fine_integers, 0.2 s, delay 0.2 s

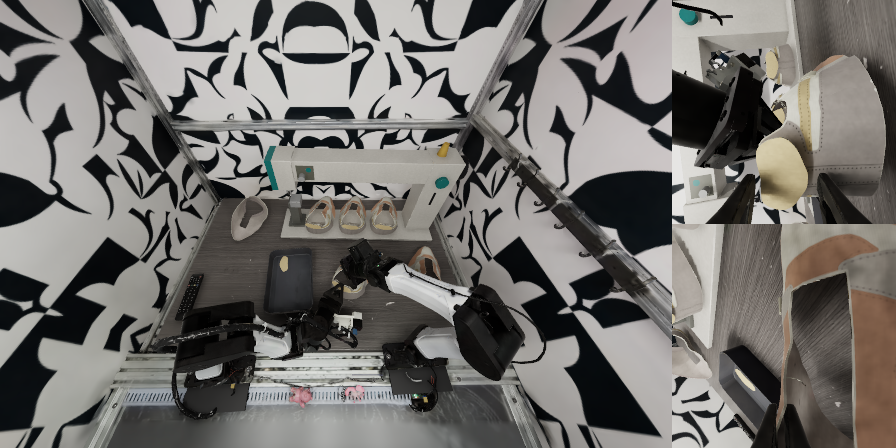R 282 -102 95, 47 39 -80, -71 -37 -60, 5. L 193 -75 106, 84 -52 -15, -10 13 -99, 44. Camera -71 -41 802, 62 -5 -78, -7 -100 1
28242,-10156,9472,-21766,12581,-2921,465,19274,-7534,10633,-9164,17519,-14618,4405

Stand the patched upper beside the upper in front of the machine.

29153,-13721,11428,-22050,10590,-3685,0,17098,-2666,14162,-9988,18699,-15960,4397
